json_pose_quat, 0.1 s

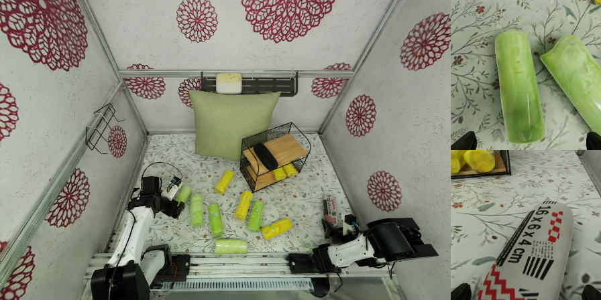R 168 -442 25, 93 12 -35, 14 -99 2, 92. L 229 285 97, 41 -24 -88, -49 -87 1, 92. Camera -115 61 898, 63 -1 -78, -1 -100 0
{"right": {"position": [0.168, -0.442, 0.025], "rotation": [0.030, -0.818, -0.064, -0.570], "gripper": 0.092}, "left": {"position": [0.229, 0.285, 0.097], "rotation": [0.066, 0.938, -0.247, 0.236], "gripper": 0.092}}

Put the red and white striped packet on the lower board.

{"right": {"position": [0.168, -0.434, 0.021], "rotation": [0.047, -0.817, -0.065, -0.570], "gripper": 0.084}, "left": {"gripper": 0.093}}
